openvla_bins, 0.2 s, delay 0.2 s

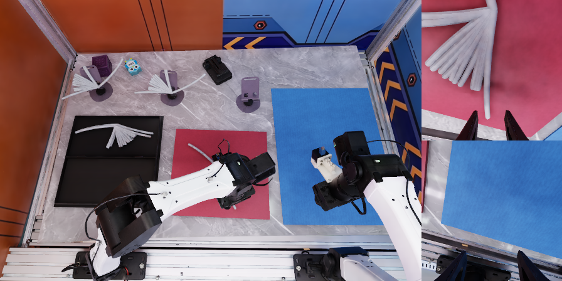R 317 152 746, 2 40 92, 94 -32 12, 58. L 65 166 822, 5 39 92, 92 -38 12, 31. Camera 863, -2 -40 -92

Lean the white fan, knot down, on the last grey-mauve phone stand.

128 128 128 128 128 128 159 128 129 131 128 128 128 87
